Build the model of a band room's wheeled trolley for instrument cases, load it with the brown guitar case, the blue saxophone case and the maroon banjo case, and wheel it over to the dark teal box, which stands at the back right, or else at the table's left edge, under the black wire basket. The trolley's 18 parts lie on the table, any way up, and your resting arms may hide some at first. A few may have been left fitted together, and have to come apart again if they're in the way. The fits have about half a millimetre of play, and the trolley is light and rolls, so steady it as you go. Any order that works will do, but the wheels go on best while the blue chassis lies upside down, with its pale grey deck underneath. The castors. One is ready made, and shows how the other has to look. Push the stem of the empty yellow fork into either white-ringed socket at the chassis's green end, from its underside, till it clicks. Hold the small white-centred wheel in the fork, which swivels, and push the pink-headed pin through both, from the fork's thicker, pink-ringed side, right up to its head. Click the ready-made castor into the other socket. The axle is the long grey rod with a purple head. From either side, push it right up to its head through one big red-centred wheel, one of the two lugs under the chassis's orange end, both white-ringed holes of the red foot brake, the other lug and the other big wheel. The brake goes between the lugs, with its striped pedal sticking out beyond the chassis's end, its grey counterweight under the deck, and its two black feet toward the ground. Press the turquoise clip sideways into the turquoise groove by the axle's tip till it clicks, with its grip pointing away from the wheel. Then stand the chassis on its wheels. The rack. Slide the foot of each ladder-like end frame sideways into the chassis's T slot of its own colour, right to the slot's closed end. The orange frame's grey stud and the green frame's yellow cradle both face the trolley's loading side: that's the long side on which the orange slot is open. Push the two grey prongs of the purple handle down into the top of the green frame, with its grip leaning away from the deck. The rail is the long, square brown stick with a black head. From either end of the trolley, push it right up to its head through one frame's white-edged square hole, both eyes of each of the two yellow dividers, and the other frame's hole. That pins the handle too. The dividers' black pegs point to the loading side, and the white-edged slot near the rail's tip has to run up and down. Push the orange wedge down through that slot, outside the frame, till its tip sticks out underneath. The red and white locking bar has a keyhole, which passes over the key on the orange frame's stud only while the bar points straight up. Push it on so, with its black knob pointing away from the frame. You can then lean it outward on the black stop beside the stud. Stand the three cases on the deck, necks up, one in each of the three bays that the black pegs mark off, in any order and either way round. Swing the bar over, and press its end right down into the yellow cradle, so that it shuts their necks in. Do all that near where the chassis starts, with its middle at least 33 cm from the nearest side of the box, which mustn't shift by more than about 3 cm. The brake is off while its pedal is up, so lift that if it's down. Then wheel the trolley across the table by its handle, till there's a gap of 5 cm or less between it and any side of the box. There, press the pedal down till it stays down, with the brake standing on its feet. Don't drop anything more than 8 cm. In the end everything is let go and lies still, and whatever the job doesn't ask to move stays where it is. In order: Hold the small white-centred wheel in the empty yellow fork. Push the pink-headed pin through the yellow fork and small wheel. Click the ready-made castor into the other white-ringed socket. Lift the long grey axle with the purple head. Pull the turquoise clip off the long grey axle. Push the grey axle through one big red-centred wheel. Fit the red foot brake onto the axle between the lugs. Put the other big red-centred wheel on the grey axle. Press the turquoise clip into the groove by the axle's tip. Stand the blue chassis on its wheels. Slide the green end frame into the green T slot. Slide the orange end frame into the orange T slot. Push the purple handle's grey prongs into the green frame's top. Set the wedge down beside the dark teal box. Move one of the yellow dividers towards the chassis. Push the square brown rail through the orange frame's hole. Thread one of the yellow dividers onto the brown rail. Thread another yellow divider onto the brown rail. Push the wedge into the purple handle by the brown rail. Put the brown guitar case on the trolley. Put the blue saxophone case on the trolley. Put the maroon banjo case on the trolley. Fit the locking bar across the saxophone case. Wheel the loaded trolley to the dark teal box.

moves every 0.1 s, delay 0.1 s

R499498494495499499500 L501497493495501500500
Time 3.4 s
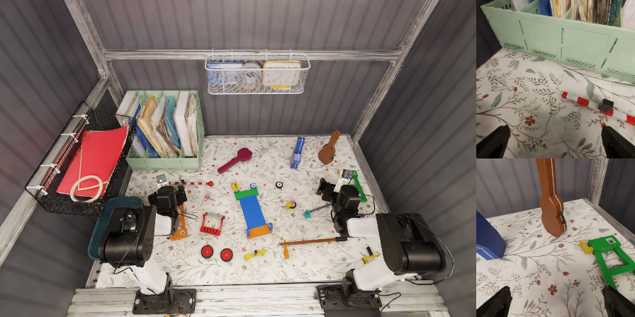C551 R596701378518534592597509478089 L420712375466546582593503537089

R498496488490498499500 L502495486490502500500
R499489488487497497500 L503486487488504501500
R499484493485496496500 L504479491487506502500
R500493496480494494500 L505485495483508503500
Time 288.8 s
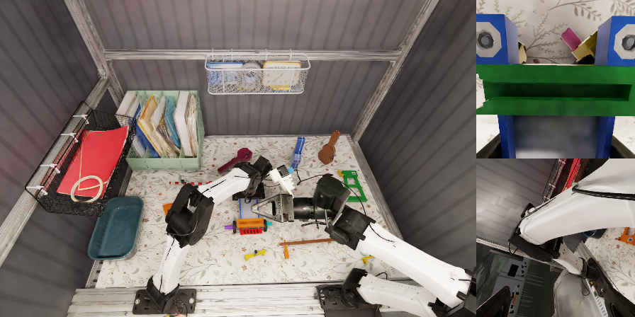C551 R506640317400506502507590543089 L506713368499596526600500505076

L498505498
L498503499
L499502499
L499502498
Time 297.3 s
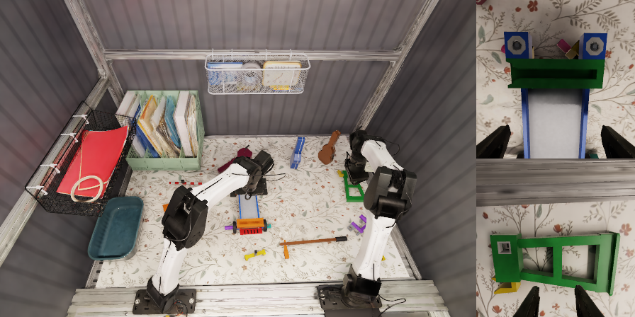C551 R624711385526597499499500400033 L506703367499596528600500506088

R505516507504500499500
R505518504
R504520502
R503516502
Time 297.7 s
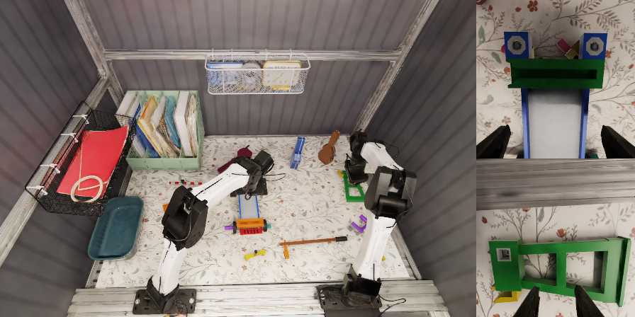C551 R625715385526597501498502400033 L506703367499596528600500506088

R502512503500499499500
R502513501
R502515499
R502516498498498500500
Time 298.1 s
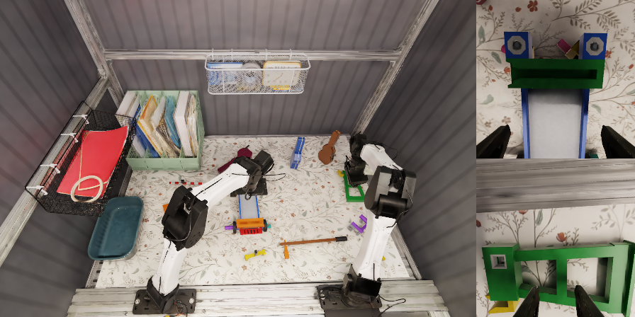C551 R626717386527596502497502400033 L506703367499596528600500506088

R502516497
R501514497
R500511498
R500509499
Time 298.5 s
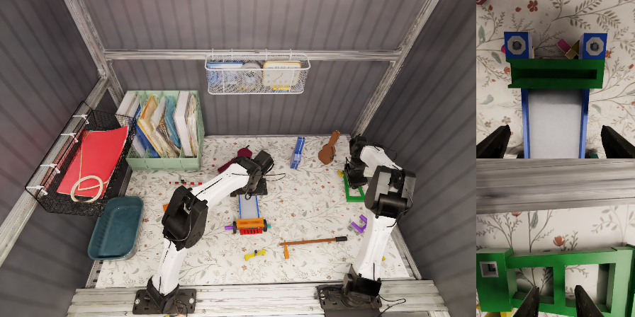C551 R626719385526596501497501400033 L506703367499596528600500506088

R500508500
R500508500
R500508499
R500507499
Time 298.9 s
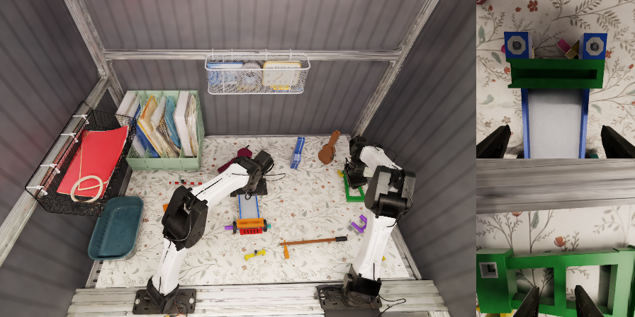C551 R626720385527596501498502400033 L506703367499596528600500506088

R500504499
hold
hold
hold
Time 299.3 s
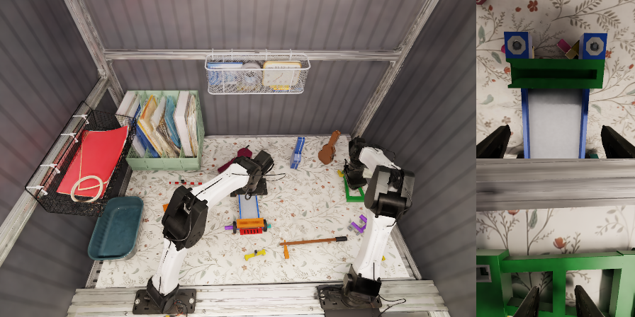C551 R626721385526596500499501400033 L506703367499596528600500506088

hold
R500500499500501500467
R500500499500501500467
R500500500500501500487
